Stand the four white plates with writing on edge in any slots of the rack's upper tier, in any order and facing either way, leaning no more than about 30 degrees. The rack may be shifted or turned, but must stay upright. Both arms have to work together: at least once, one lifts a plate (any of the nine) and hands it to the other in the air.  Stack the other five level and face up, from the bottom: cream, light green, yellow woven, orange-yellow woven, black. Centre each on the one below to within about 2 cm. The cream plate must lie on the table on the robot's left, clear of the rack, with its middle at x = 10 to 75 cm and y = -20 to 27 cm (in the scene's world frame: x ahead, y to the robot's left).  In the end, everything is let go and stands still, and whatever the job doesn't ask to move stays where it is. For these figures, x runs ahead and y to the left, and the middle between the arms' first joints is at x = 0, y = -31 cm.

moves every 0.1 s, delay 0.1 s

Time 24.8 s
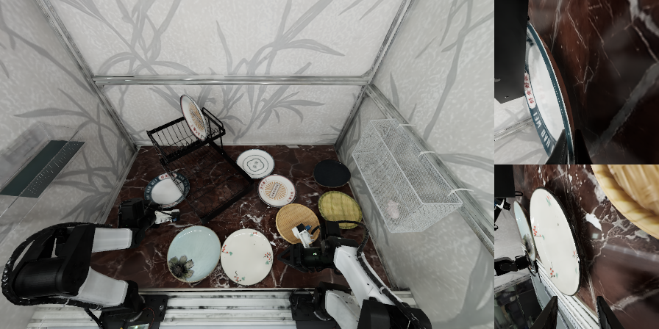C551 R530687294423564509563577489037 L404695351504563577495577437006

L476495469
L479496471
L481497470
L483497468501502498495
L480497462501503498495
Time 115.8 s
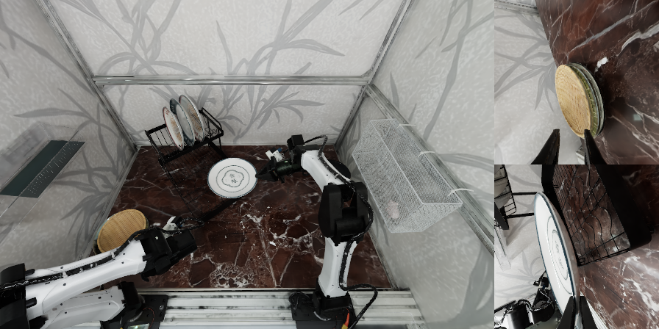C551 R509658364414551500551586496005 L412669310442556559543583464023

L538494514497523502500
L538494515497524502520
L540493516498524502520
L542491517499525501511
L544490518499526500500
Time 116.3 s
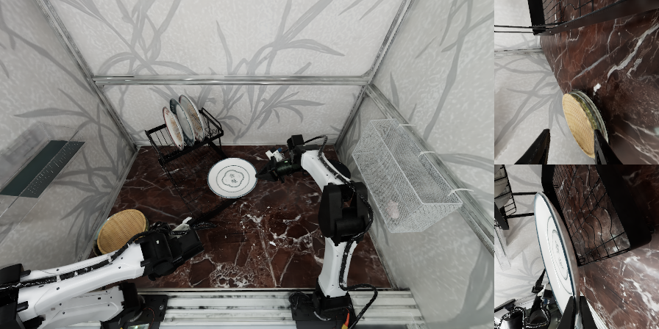C551 R509658364414551500551586496005 L425666315457555571528583452042

L544490518500527500500
L546489519500527500500
L549491518499528499500
L550493517498529499500
L552492517499530498500
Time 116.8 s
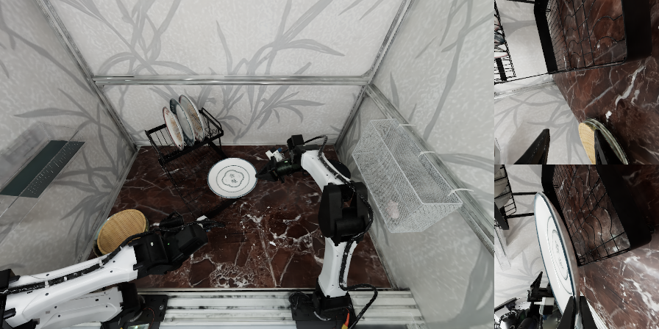C551 R509658364414551500551586496005 L438661322476553582511585448042

L553491517499530497500
L553490517500530497500
L554490517500531496500
L555489517500531496500
L553489516500530496500
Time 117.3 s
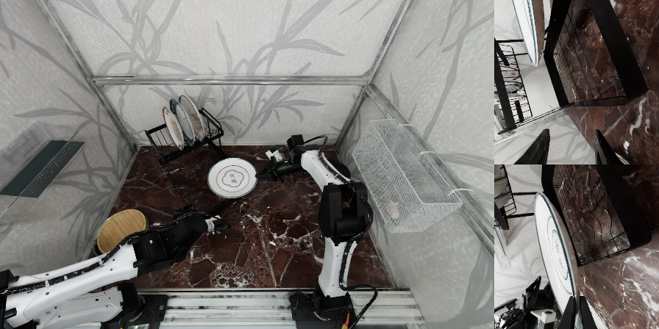C551 R509658364414551500551586496005 L452658329499553585494585447042

L548487512501526495500
L544487509502524494500
L540487507502522494500
L536488507502519494500
L533488506502517494500
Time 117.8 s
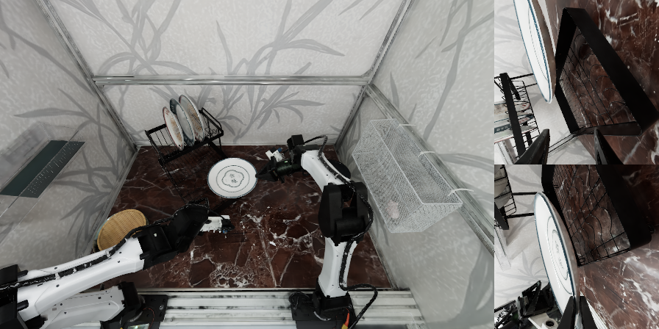C551 R509658364414551500551586496005 L462657333516554583482584449042

L530488505502516493500
L526489503501514493500
L525489503501513493500
L526489503501513494500
L526489503502513494500
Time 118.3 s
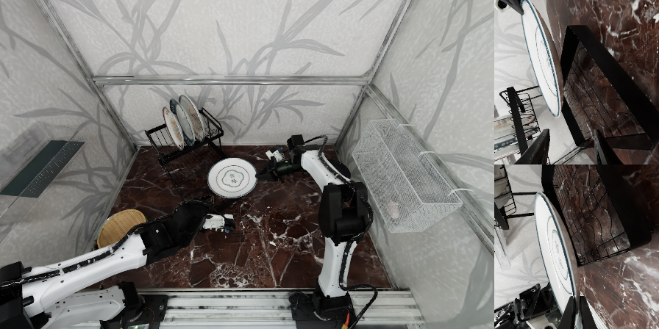C551 R509658364414551500551586496005 L466656335524554581478584450042

L524490502502512494500
L521491501502511494500
L518491501502509493500
L517490501502508493500
L516491501502508493500
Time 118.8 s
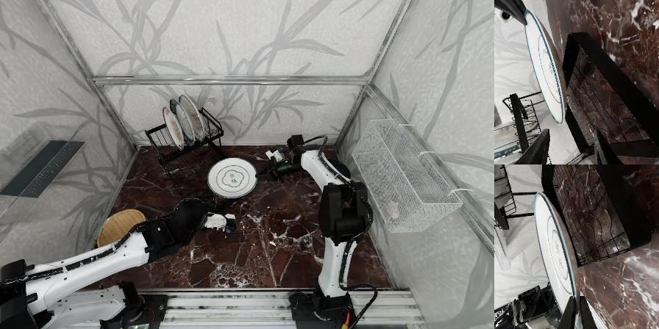C551 R509658364414551500551586496005 L468655336527554580476584452042

L516492500501508494500
L514493500501507495500
L511495499501505496500
L508496499500504497500
L504498500
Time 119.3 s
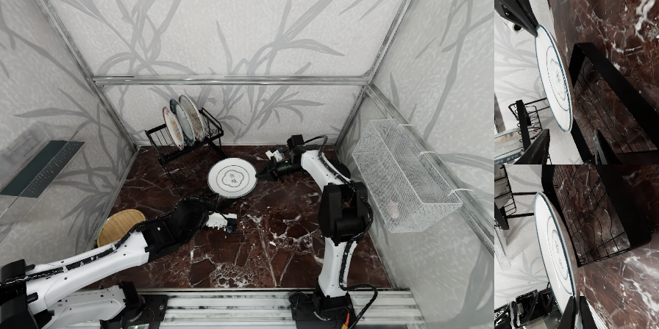C551 R509658364414551500551586496005 L472654336534551579477586454042

hold
hold
hold
hold
L500503505
L500506511
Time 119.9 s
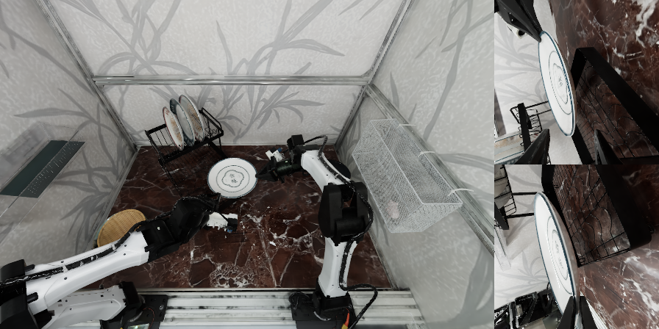C551 R509658364414551500551586496005 L473653336536551578477586454043

L504513522500499499500
L507517531
L510515531
L510508523502502497500
L511499515503502497500
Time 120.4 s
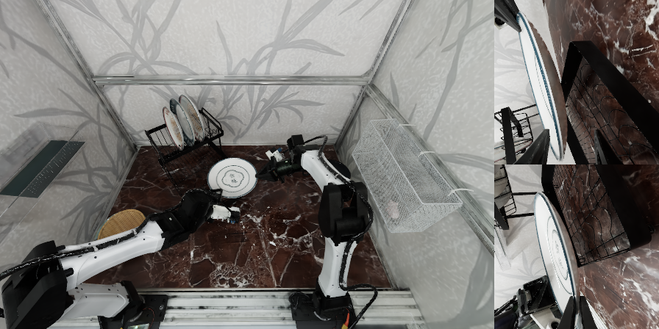C551 R509658364414551500551586496005 L473661345533554578477584451043

L508495508503502497500
L506496504502501498500
L502499502501501499460
L501500501500501500460
L501501500500500500479
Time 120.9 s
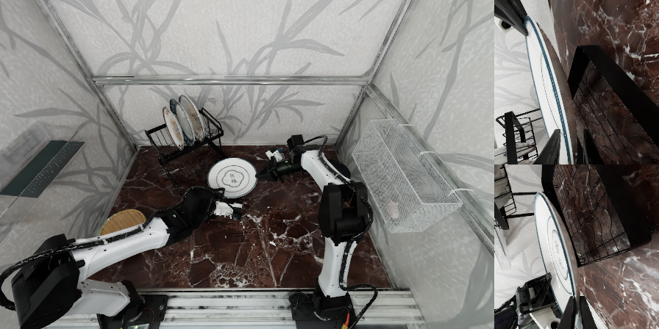C551 R509658364414551501551586496005 L475661348536551578478586454013

L501499500500500499494
L501499500500500499494
L500499500500500499494
R501500499500500500534
R501499499500500500534
R507497499500500500523 L501498500
R512496499 L500496501
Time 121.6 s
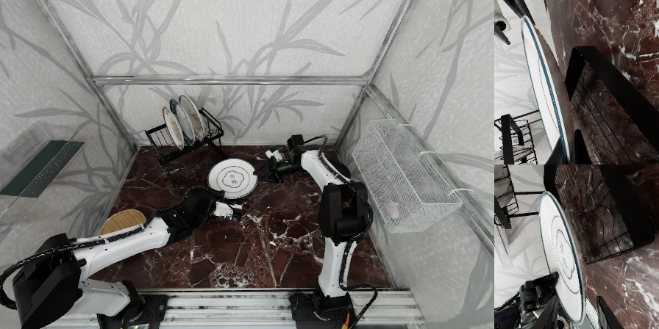C551 R509657364413550500550587496037 L475662348536553577477585453006

R524489499 L500491501502498496494
R536484499 L499487501502497495494
R543484497 L499483501502497494494
R541492494496501497500 L496469496503494488494
R537503491493502496500 L494455492505491482494
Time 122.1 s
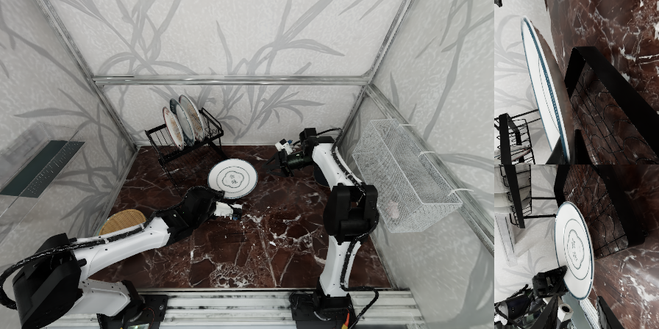C551 R519647366413549506549587501037 L475662348536553577480585451006

R531514491491505496500 L489445484506488477494
R528520493490509495500 L484443480507486475494
R521521495491508495500 L486461481504489481494
R521519496493511495500 L482473480502488483494
R523516499495514494500 L478480478500487483494
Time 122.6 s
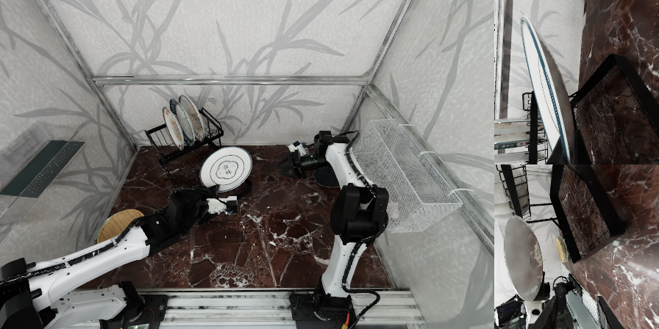C551 R529648364414549509549587492037 L473643343539537584508590456006

R522516500496513494500 L479485479500488486494
R524517503496515494500 L476477479502487483494
R524521506496517494500 L474471480503486481494
R521522504495515494500 L476479483502488485494
R523521506496517494493 L473476485502487484494
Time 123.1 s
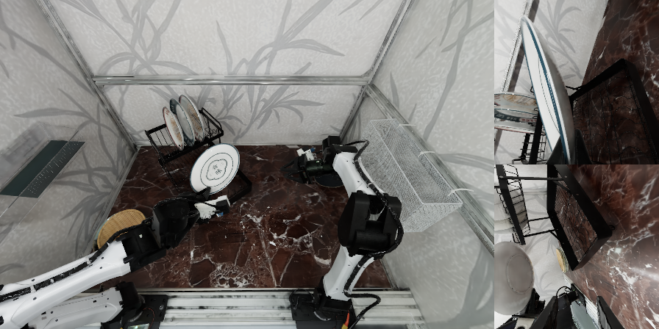C551 R535651363416551520548586481037 L467635335536529589531586459006

R524521507497518495493 L471474486501485482494
R521520505497516495495 L475481489500487486494
R523520507497517496500 L472475492501487484494
R524520509498518496500 L470468496501486482494
R522520507498516496500 L474469497502488485494
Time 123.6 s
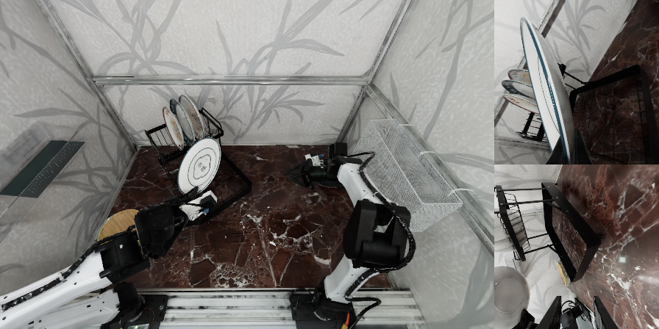C551 R540655363421552532544585472030 L460627330529523593551578465006

R523519508498517496500 L473460501503487482494
R524519509499519497500 L471458505502487481494
R522519507498517497500 L473465506502488484494
R524519508499519497500 L473464509501488483495
R526519510500520497500 L474466512501488483495
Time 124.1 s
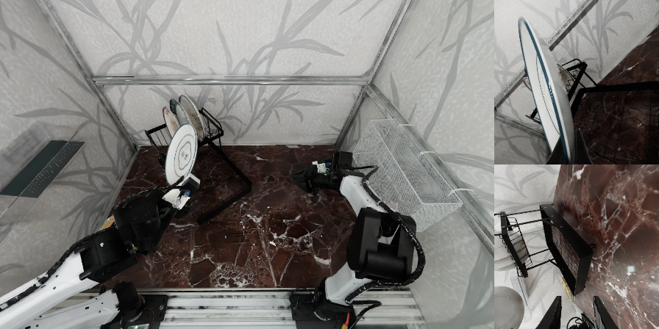C551 R545660363427552544538585463030 L452615332520516597571566474005

R522517508500517497500 L479472511500491487495
R525517509500519497500 L482473515500492486495
R527517510501521498500 L483475518499493486495
R524516507500518498500 L487482515499494490495
R526516509501520498500 L488479517500495488495
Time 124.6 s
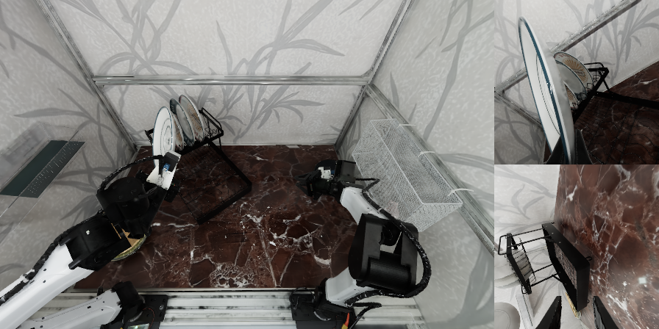C551 R550665363434551555529585456030 L444604339509513599585551485005

R528516511502522498500 L488478519499495487495
R532519508503526498500 L487475527499494485495
R536519509503528498500 L485474530499493484495
R539517511505529498500 L488479530499494484495
R542514513506530497500 L489482530498494484495
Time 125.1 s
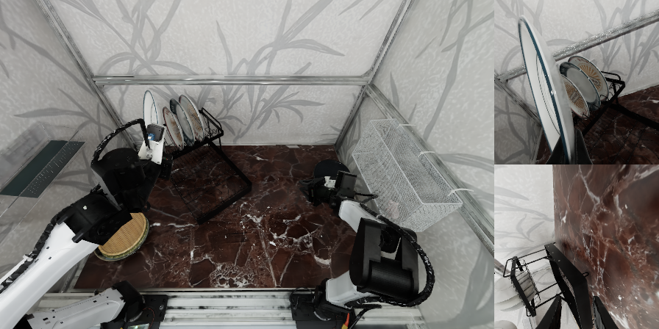C551 R556671363447550568518585451030 L438596350501514599593535494005

R545513512507531497500 L490485531498494484495
R547513512507532496500 L491487532498494484495
R550514511507533496500 L491490532498494485495
R553517511506533495500 L492492533498494485495
R557520509504533495500 L492496533498494485495
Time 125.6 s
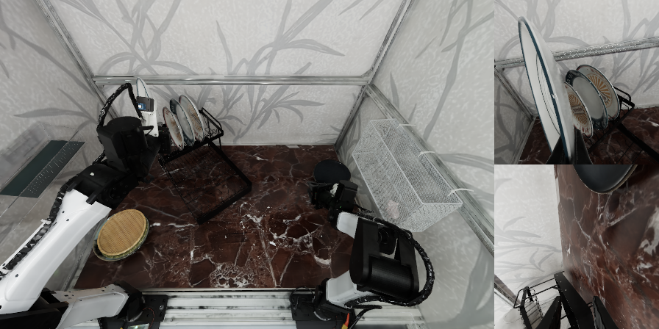C551 R566676366469546583504588453030 L434592365494518598599516503005

R557519508504531495500 L493498530498494485495
R548514505503526495500 L495499520498495489495
R542512503502522495500 L496500515498496491495
R538512501501519495500 L497499511499497492495
R537514500500518495500 L496497511500497493495
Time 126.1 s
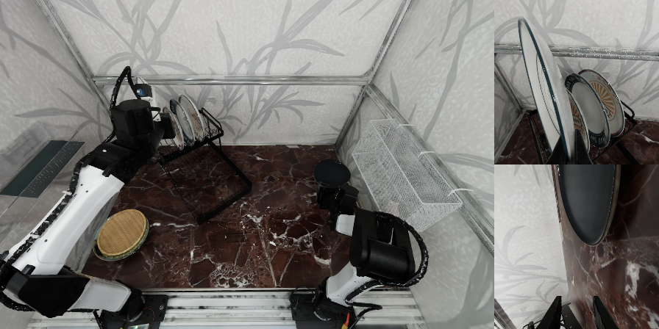C551 R579681369492544590496590456030 L432593377490523597599501510005

R534515499500517496500 L496498510500497495495
R530512499500515496500 L497498508500497496495
R525509499500513496500 L498497505500498498495
R524508499500512496500 L498496503500498498495
R524509499499511497500 L497496503
